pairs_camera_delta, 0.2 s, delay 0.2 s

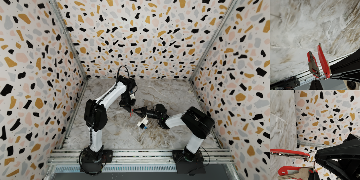R -3 151 805, -98 -15 16, -5 -56 -83, 2. L -38 147 792, 16 81 56, 94 4 -33, 2. Camera 874, 3 -64 -76

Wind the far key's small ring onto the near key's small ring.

R: position x=-2 y=+0 z=+2 rotation rx=-0.2 ry=+0.1 rz=+0.0 grip=-2 | L: position x=+0 y=+0 z=+0 rotation rx=+0.1 ry=-0.1 rz=-0.1 grip=-2
